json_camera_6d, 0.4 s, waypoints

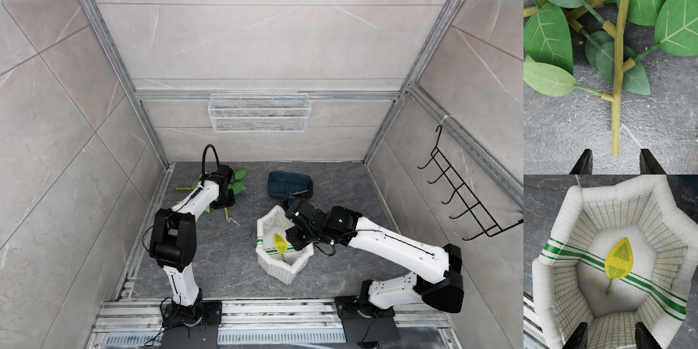R 108 211 728, -30 34 89, 83 -36 42, 37. L -169 132 942, -6 42 90, 97 -17 15, 37. Camera 902, 1 -65 -76
{"right": {"position": [0.108, 0.211, 0.728], "rotation": [-0.469, -0.866, 0.175, 0.830, -0.363, 0.424], "gripper": 0.037}, "left": {"position": [-0.169, 0.132, 0.942], "rotation": [-0.220, -0.890, 0.399, 0.973, -0.174, 0.150], "gripper": 0.037}}

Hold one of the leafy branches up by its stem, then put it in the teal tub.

{"right": {"position": [0.120, 0.197, 0.713], "rotation": [-0.569, -0.822, -0.015, 0.717, -0.505, 0.480], "gripper": 0.038}, "left": {"position": [-0.168, 0.140, 0.940], "rotation": [-0.224, -0.872, 0.435, 0.972, -0.168, 0.162], "gripper": 0.036}}
